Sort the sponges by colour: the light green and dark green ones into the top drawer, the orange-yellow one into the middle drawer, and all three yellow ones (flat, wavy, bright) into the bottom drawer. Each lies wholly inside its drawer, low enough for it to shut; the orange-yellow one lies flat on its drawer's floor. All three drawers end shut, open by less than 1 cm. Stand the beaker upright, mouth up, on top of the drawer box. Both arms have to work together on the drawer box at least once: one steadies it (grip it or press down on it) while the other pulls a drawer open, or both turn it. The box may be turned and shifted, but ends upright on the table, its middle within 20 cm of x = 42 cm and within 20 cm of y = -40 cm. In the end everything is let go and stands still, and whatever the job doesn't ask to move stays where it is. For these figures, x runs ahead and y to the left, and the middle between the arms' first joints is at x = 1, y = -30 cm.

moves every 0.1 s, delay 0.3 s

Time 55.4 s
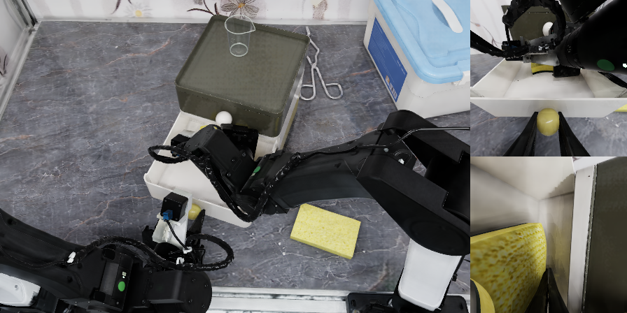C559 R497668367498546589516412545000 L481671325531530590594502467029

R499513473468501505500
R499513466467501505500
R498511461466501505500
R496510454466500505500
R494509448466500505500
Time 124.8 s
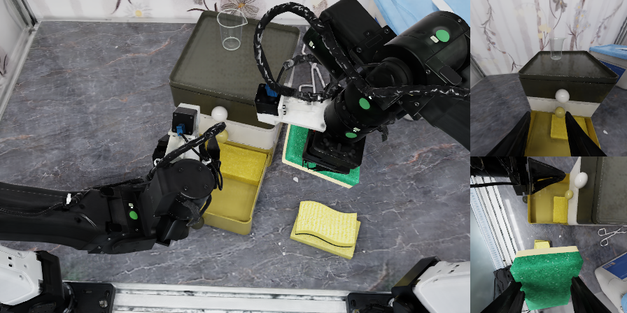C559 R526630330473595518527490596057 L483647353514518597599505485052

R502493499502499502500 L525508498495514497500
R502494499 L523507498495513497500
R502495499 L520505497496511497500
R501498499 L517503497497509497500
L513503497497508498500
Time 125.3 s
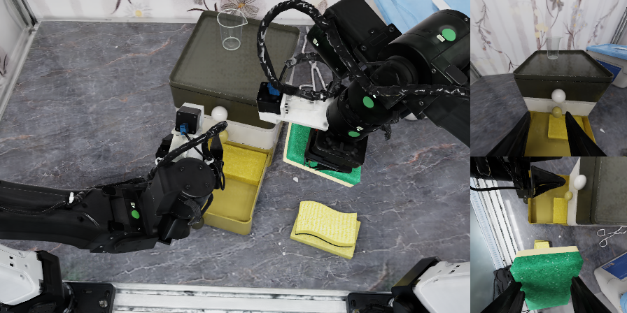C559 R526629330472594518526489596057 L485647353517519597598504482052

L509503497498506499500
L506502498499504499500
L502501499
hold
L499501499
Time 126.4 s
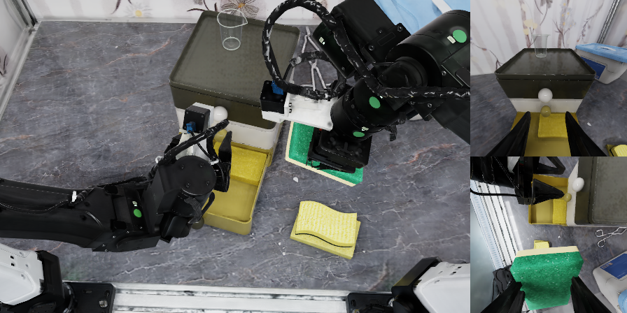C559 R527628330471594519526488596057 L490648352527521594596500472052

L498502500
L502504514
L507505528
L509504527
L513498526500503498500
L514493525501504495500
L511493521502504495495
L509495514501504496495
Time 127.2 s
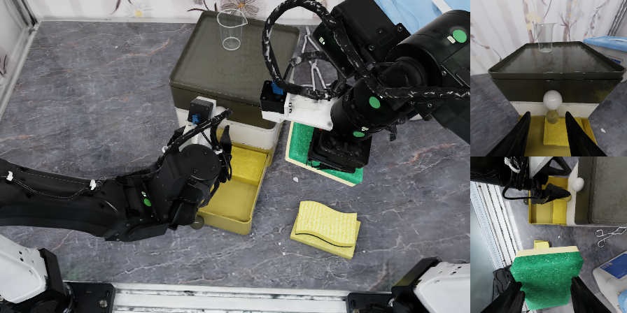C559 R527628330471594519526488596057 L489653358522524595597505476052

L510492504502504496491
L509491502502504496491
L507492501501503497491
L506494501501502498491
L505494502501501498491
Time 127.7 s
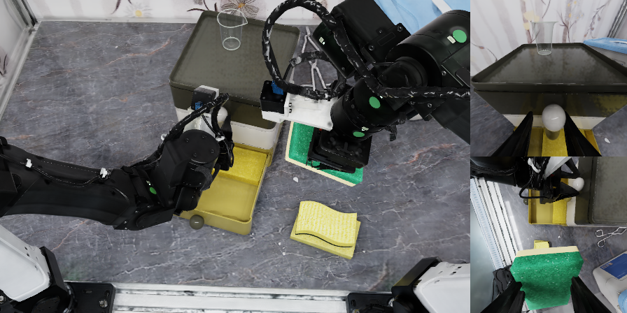C559 R527628330471594519526488596057 L491653364524523594597503475043

L503494502501500498491
L502494502501499498491
L501494502501499498491
L495496489501499498495
L488497475501499499495
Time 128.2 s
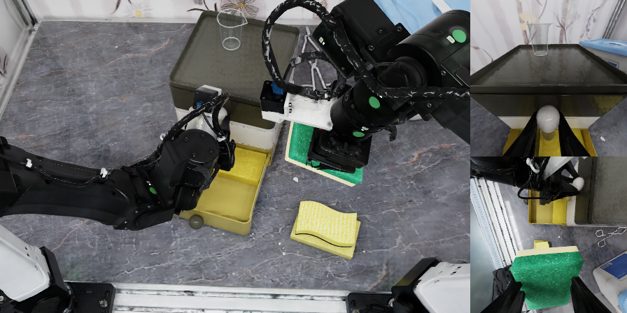C559 R527628330471594519526489596057 L492653364527523593596502472030

L484498471501499499495
R486500505 L481499464501498499506
R471500510 L481499464
R462499513 L481500465
R457495515502502501500 L480501463
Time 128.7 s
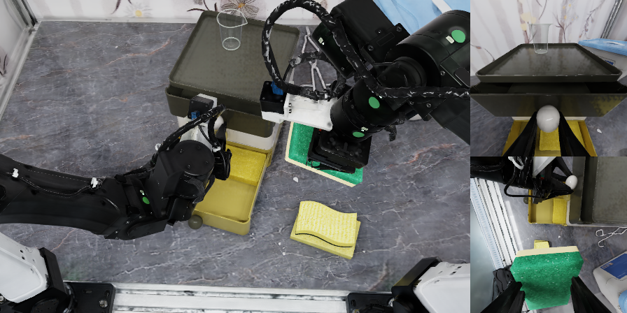C559 R527628330471594519526489596057 L490653360528523593596502471029

R458493514504504502500 L479501462
R462492512504504502500 L479502465500497499500
R462494512503504502500 L479501464500497499500
R463494513503504502500 L480501465500497499500
R463494512503504502500 L481501467501497499500
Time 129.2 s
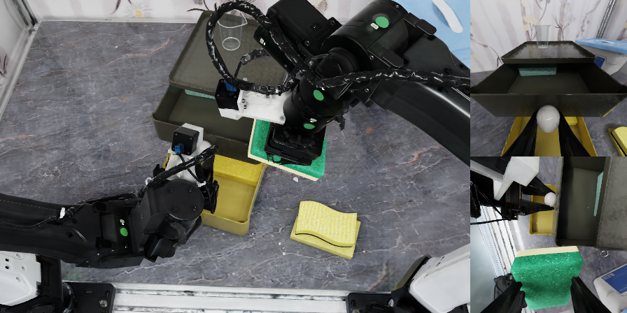C559 R512631334473595515523491597057 L485653344528522593596502470030

R467494510503504501500 L486499475501497499500
R473494509503504501500 L490498482501497499500
R479493508503503501500 L494497488500497499500
R484494506502503501500 L496497491500497499500
R487494505502502501500 L497496493501497499500
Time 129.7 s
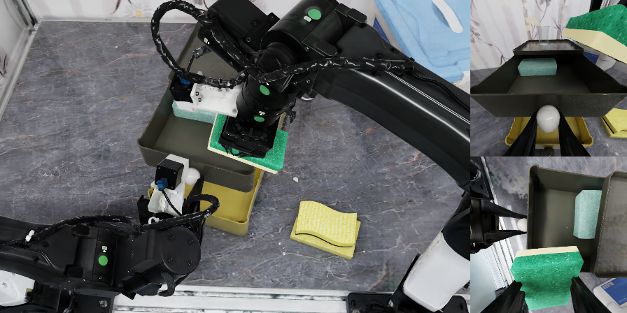C559 R497632338473595516525491596057 L481653332529522593595502470030

R489494504 L497496493501497499500
R490494503 L497495494
R490495503 L497495494
R491495502 L498495494
R493496502 L498494495
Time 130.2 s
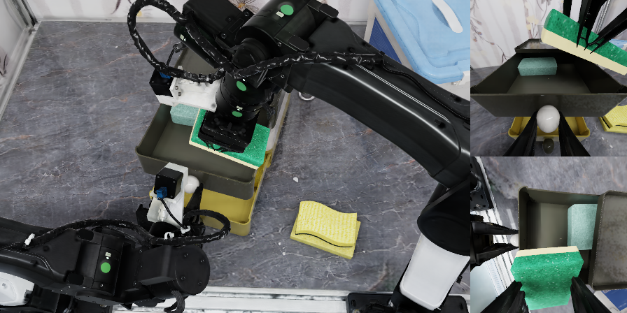C559 R491632340472595517526490596057 L481653328527523593596502471030

R496496501 L498494496
R499496501 L497494498
R500496500 L497494498
R500495500 L498494499
R500495500 L498494499
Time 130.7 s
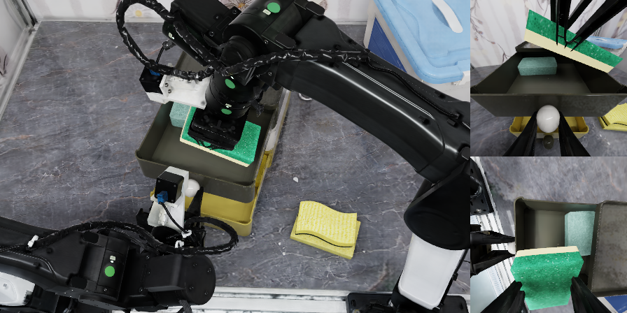C559 R488632341472594517526490596057 L481653327527523593596502472030

R500495500 L498494499
R500497500 L498494500
L498495500
L499495501
L499495501
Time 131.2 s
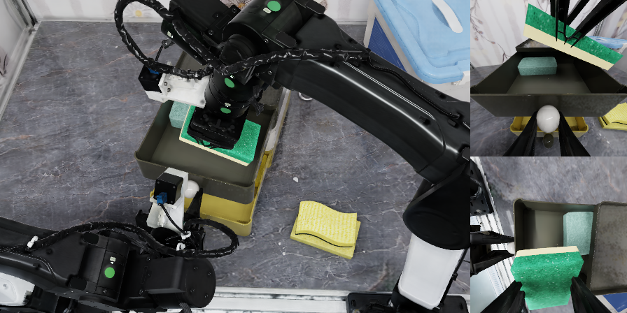C559 R488631341472594518527489596057 L481653326527523593596502472030

L499495501
L499495501
L499495501
L499495501
L499495501
L499496501
L499496501
L499496501
L499496501
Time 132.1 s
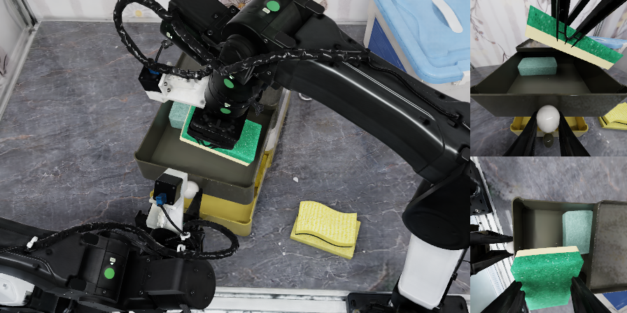C559 R488631341473594519527489596057 L481653326527523594596502472030

L499497501
L499498501
L499498501
hold
hold
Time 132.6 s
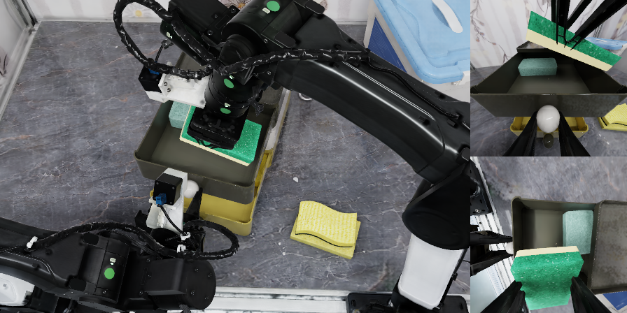C559 R488631341473594519527489596057 L481652326527522594596502472030

hold
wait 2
R494511504499502495500
R488522508498503491500
R489532507497503488500
R496539502496503487500
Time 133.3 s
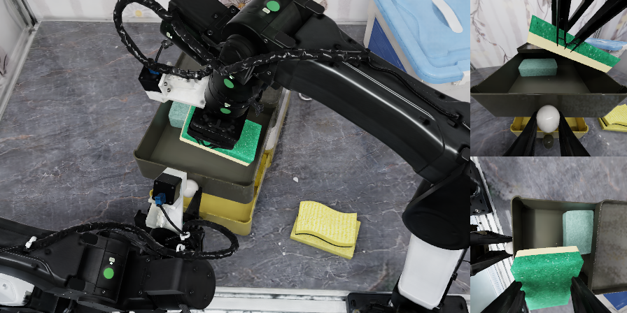C559 R488631341473594519527489596057 L481652326526522594596502472030

R504536498496503487500
R506532497497503489500
R507536496497503488500
R508541496496503487500
R507535500497502489500
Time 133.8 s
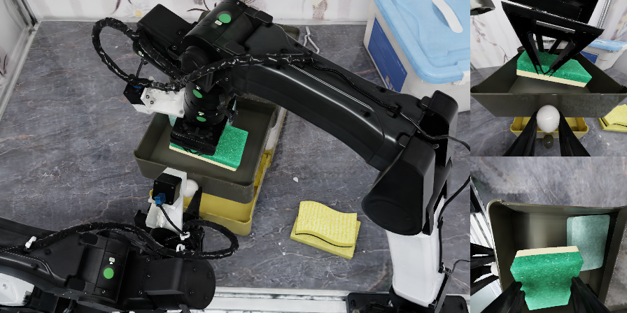C559 R483640343483597516528489595057 L481652326526522594596502473030

R507527504498502491500
R506516504499502494520
R506509503499502495520
R506507503499501496512
R506505502499501497500
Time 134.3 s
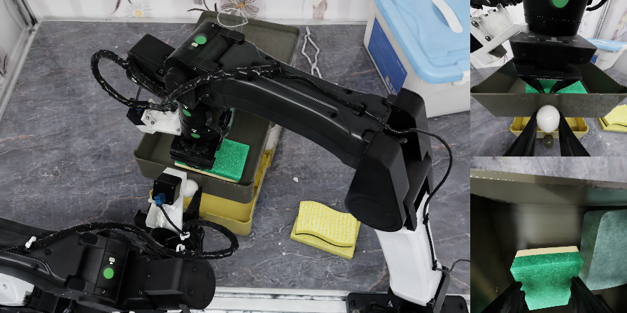C559 R483651343494599513528490595057 L481652326526522594596502473030

R507492499499501497500
R508480496499501497500
R506468496499500505500
R507465495498500511500
R513464491496499516500
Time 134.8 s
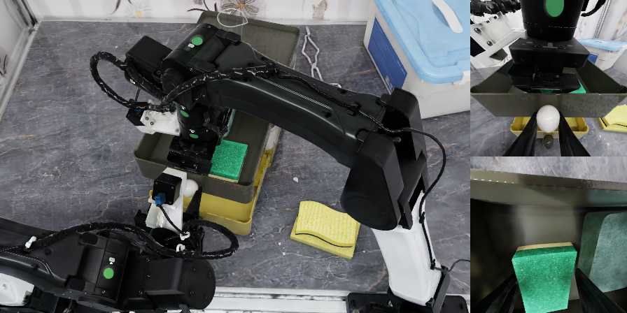C559 R483651343495599513528489595076 L481652326526522594596502473030

R517457489496499521500
R521455489497498524500
R521457490498497526500
R512472493498497519500
R502484495499496513500
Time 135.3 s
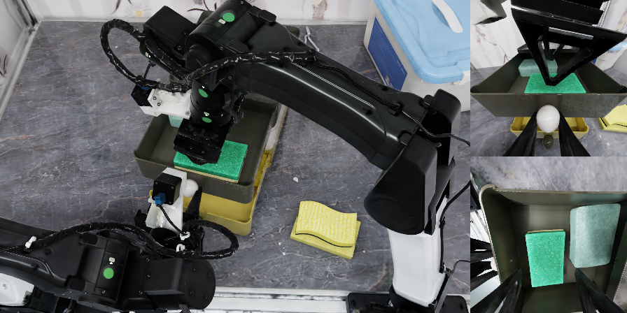C559 R487640342482598512531494595076 L481652326526522594596502473030

R494494497499496507500
R495500497499497504500
R498500497499498503500
R498500497499498503500
R500499498
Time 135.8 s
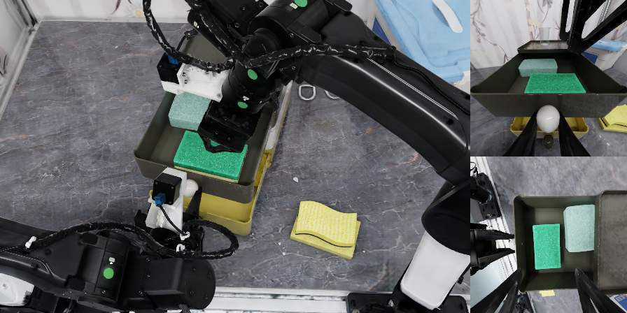C559 R492630341465593512531499595076 L481652326526522594596502473030

R500496498
R501495499
R501495499
R502497500
hold
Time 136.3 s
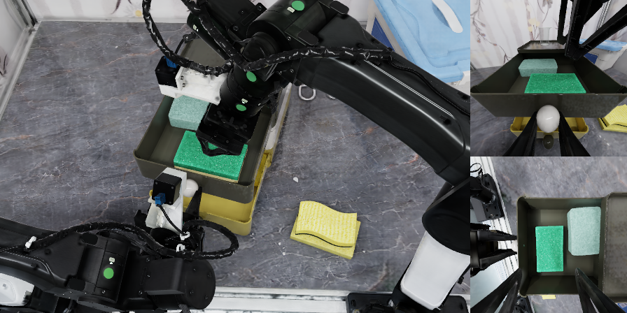C559 R490631340463592510529501596076 L481652326526522594596502473030

hold
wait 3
R515502496 L505499504
R529503491 L510497508
R539502487 L514496511
R540497487501499501505 L515498517
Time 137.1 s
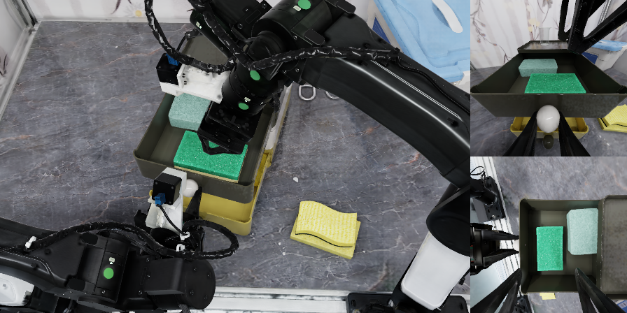C559 R491630339462592511529501596076 L481652326526521594596502473030

R538497487501498502505 L516501523
R538502487 L516504526498503502500
R526504490 L514507518498504502500
R526503489 L513510518498505503500
R529504487 L513512521497506503500
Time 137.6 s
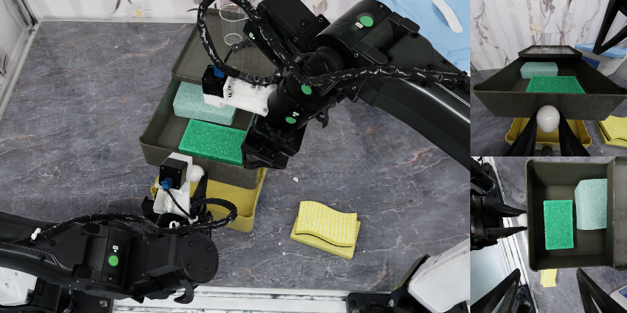C559 R505631335462592511530501595081 L483648331524519595597500475030

R538506484 L513513526497506503500
R543505483499498499505 L514514528497507503500
R543506483499497499505 L514514528497507503500
R540508484498497498500 L515514527497508503500
R536517487496496497500 L516513527497508503500
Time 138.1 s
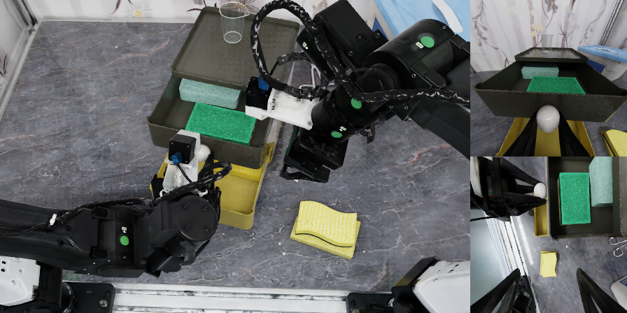C559 R519632331461591513531500595081 L486648340522519596597500478030

R533524489496496496500 L518512528498508503500
R531528491495496496500 L519510527498509503500
R524533493495496495505 L519508525498509503500
R517537495496496494505 L519506522498509503500
R512540497496497493500 L518506520498509503500
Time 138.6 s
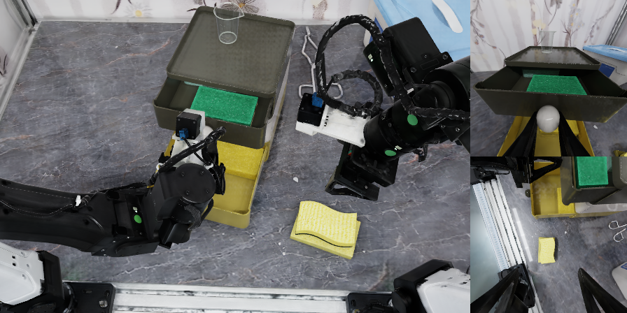C559 R536636327463592515533499594085 L486650352520520596598499480030

R509541501498498493500 L518506517498509503500
R508541506500500492500 L517506515499510503500
R506540506500501492500 L517505514499510503500
R504527507501501494500 L517505510499509503500
R503522504501501495505 L517504508499509503500
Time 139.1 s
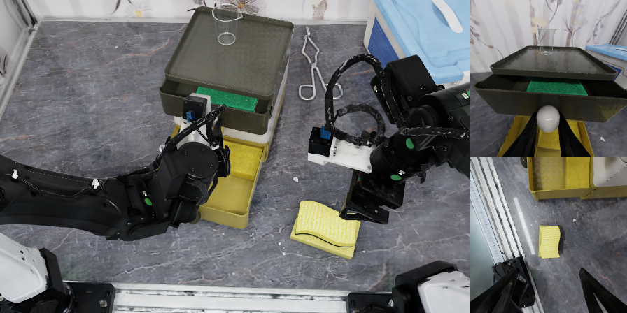C559 R544653323469595506532504595089 L488651360520521596598499480030

R503521501501501495505 L516504506499509503500
R504523496499501494500 L516503506499509503500
R505520495499502495500 L516503506499509503500
R504515497500502496500 L515503506499509503500
R503513498500502496500 L515503505499509503500
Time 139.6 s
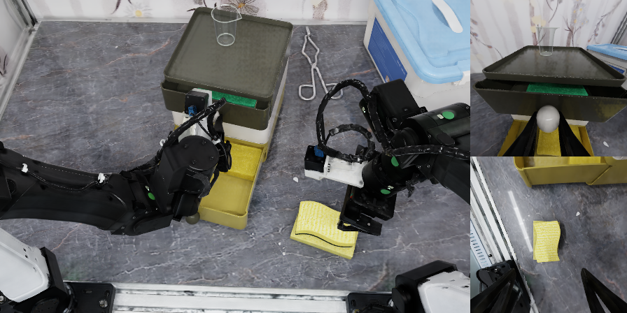C559 R545664324475597507532502595094 L488652363520521596598499480030

R503511498499501496500 L515504505499509503500
R503510497499501496500 L516503505499509503500
R503511497498502496500 L515503505499509503500
R503511496498501496500 L515503505499509503500
R503509496498501497500 L515503504499509503500
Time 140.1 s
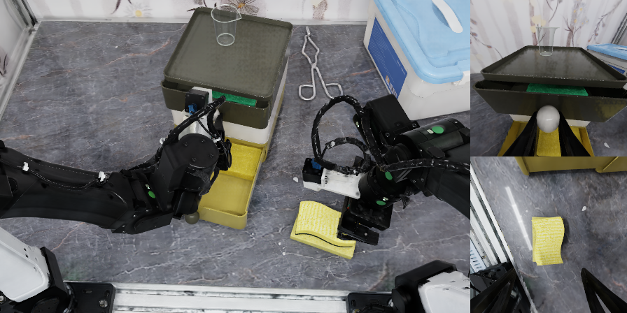C559 R546669323478597507533501594094 L488652364520521596598499480030

R503506497498501497500 L515503502499509502500
R503504497498501497500 L514503499499509502500
R502503498499501497500 L513503498499509502500
R502503498498501497500 L513503496499508502500
R502503497498501498500 L513502496499507501500
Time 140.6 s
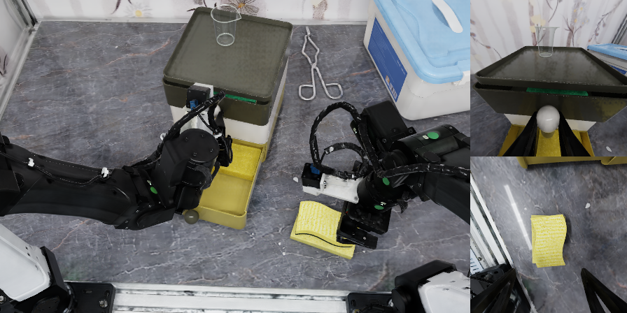C559 R546672322479597507533501594094 L489652366520521596598500480030

R503502497498501498500 L511502496499506501500
R502502497498501498500 L509501497499505500500
R502502497 L508501497499504499500
R502502497 L506501497499503499500
R502501498 L504501498
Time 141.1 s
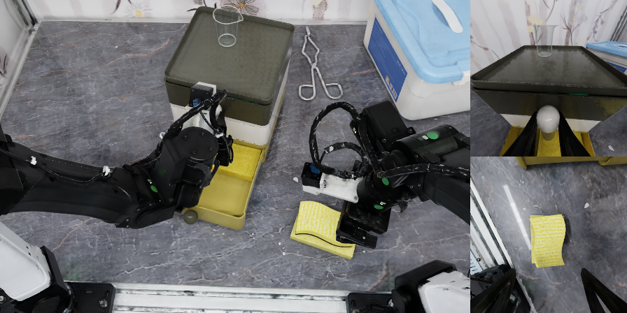C559 R546672322479598508534500594094 L490653366522521595597502477030

R501501498 L502500498
hold
hold
hold
hold
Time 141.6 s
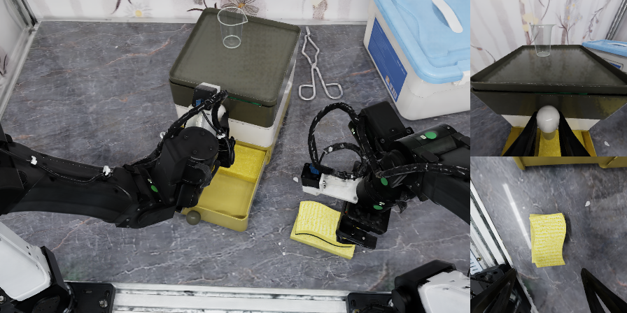C559 R547672322481598507534500594094 L491653366525522594596502474030

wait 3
R496508504 L499500503500499499490
R491515509 L500500506
R491523505 L500500506
R491525503502501501500 L499500505
R493516503504502502500 L498500504500500499527
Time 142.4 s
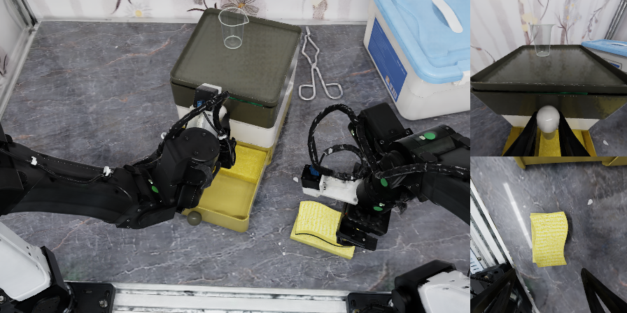C559 R547674321481598505534502594094 L492653365525522594596503473029

R494506507505502502500 L498499504500500499527
R493504513505501502500 L496501503499499500518
R493508514505501502500 L491511502498498503500
R494514511503500501500 L487514498497497504500
R495517508 L485515493497498504500
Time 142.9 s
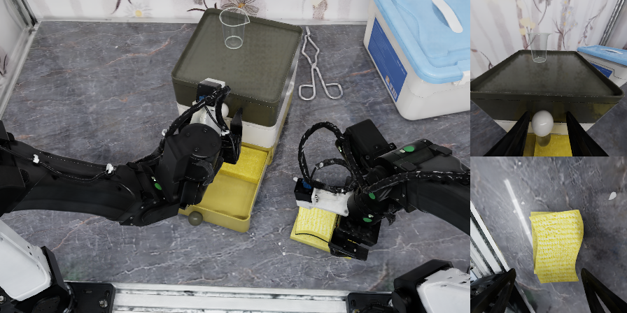C559 R545682320482598503535504594094 L495650366529519594596499471055

R495516508503500501500 L480514479497498504500
R495516509504500502500 L475512467498498504500
R496514508504500502500 L473511460497498503500
R496513508504500502500 L473515458496497503500
R496511507504500502500 L471521461495496505500
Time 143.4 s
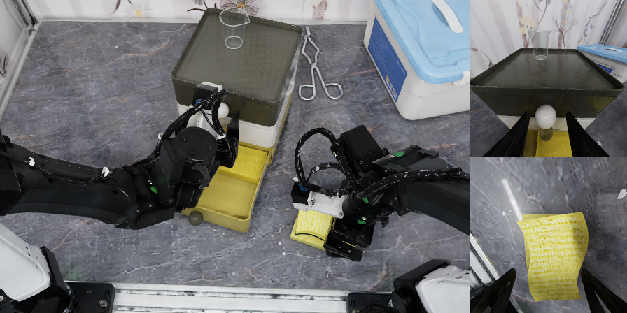C559 R545688321483598503535504593094 L493651363529520594596499470055

R497507506504500502500 L469525461494495506500
R497504505503500502500 L467526461494495507500
R498503504503500502500 L466525462495495507500
R498503503 L465524462495494508500
R498503504 L464525462495494509500
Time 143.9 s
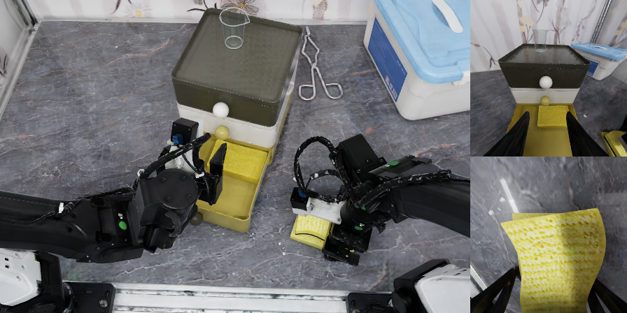C559 R545693321482598504535503593094 L488651348533521592594497467055

R498503504 L464523465496493510500
R498503504502500501492 L468527467497493510500
R498503503502499501492 L473528469498493510500
R498502502501499501484 L478524476500492508500
R498502500500499501484 L482530487502492507500
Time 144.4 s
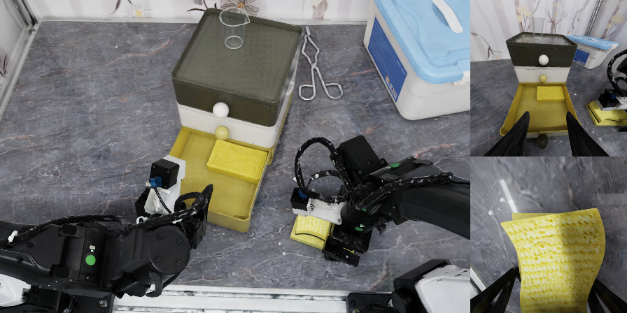C559 R545693321482598505536502593092 L482655328538528588593494463055

R498502500499500501484 L485535495504491505500
R499502499499500501487 L487525501505493504500
R500502499499500500491 L488523502506495502500
R500502498 L489521504506496500500
R503488492 L488525506506497502500
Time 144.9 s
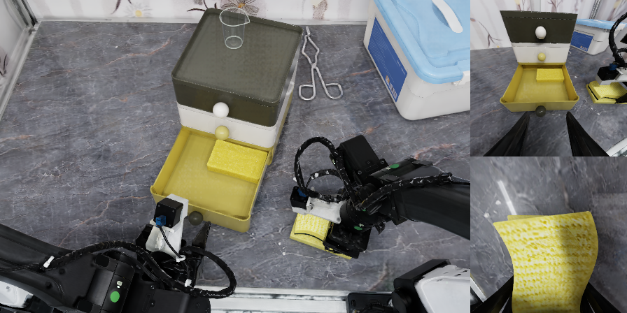C559 R545693322481598507536500593067 L481667318533535587594499465055

R507475486 L485526507506497504500
R507469486500500500507 L486517507506498503500
R504460491 L487513507506498503500
R501457497 L485511508507498504500
R499457501 L484511508507498506500
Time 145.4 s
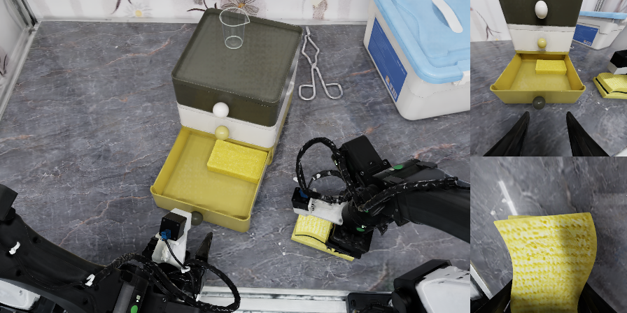C559 R545691320481598507535500593064 L481677317533535588594496467055

R499462503 L482508509507498507500
R499468502 L482504509507497507500
R499473503 L482503509507497507500
R498475504 L481503509507497508500
R498478504 L480503509507497509500
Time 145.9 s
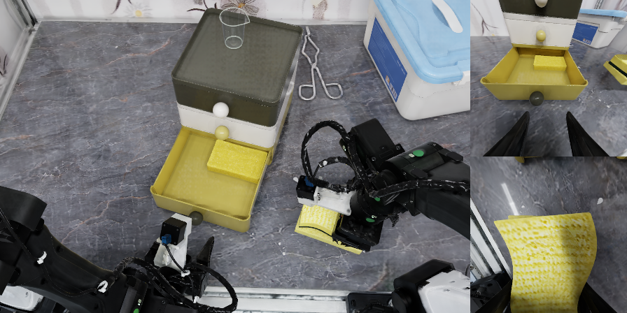C559 R545678320481598507535500594064 L481681317534535587594493466055

R498480504 L479503509508497509500
R498480505 L479503509508497510500
R498480505 L479503510508497510500
R497480506 L479503509507497510500
R498482505 L482502508506497508500
